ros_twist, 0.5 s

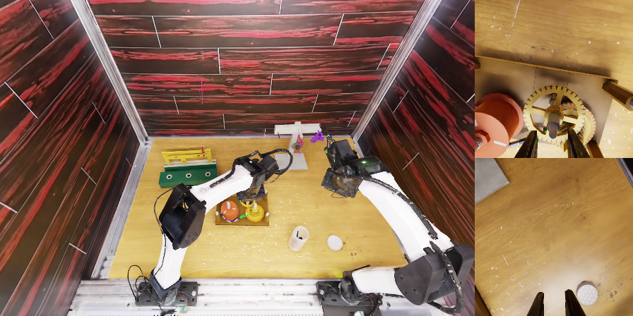R 291 -277 214, 37 -21 -90, -49 -87 0, 20. L 313 25 107, 23 5 -97, 14 -99 -1, 23. Camera -124 62 885, 63 0 -77, 0 -100 -1

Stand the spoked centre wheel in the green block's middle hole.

right_twist: {linear: {x: 0.000, y: 0.000, z: 0.000}, angular: {x: 0.00, y: 0.00, z: 0.00}}
right_gripper: {position: 0.020}
left_twist: {linear: {x: -0.001, y: 0.002, z: -0.021}, angular: {x: 0.00, y: 0.00, z: 0.00}}
left_gripper: {position: 0.023}
